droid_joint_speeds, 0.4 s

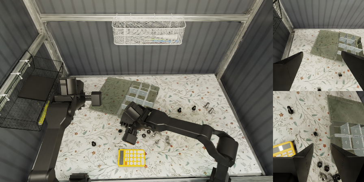R joints 57 107 84 -33 4 -16, 273 94 138, 37 43 -82, 91 -36 22, 37. L joints -1 69 74 -45 0 0, 349 297 292, 76 -2 -65, -2 -100 1, 86. Camera -116 66 887, 63 -1 -77, -2 -100 0

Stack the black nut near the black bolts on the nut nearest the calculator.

[-0.62, 0.11, -0.04, -0.77, -0.38, -0.46, 0.57, 0.00, 0.00, 0.00, 0.00, 0.00, 0.00, 0.00]
